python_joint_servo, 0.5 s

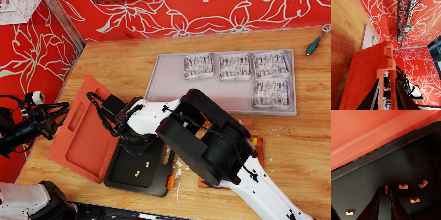R joints 63 129 96 -37 0 0, 238 140 19, 15 30 -94, 88 -48 -1, 21. L joints 44 70 36 -44 82 -3, 250 309 195, 70 -71 -13, -1 -19 98, 32. Camera -92 -191 705, 53 32 -79, 19 -95 -26
right.servo_j([1.097, 2.260, 1.680, -0.653, -0.005, 0.002])
right.gripper.move(0.021)
left.servo_j([0.766, 1.217, 0.627, -0.772, 1.432, -0.061])
left.gripper.move(0.032)

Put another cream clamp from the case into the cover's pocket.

right.servo_j([1.094, 2.252, 1.680, -0.668, -0.012, -0.004])
right.gripper.move(0.000)
